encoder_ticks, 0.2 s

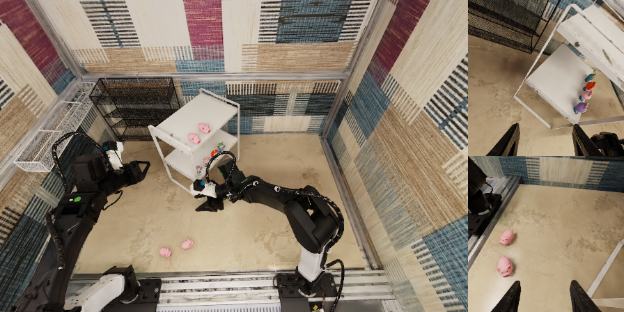R joints 40 103 66 -8 -48 -38, 262 73 153, -11 87 -47, 99 13 0, 51. L joints 0 58 60 -31 20 -21, 330 254 299, 81 -32 -48, -7 -88 47, 53. Camera -117 -60 898, 63 -1 -78, -3 -100 -1
2504,3217,2799,1954,1503,1620,51,2053,2710,2725,1693,2271,1811,53

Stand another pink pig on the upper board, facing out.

2522,3284,2755,2019,1434,1572,51,2053,2710,2725,1693,2271,1811,53
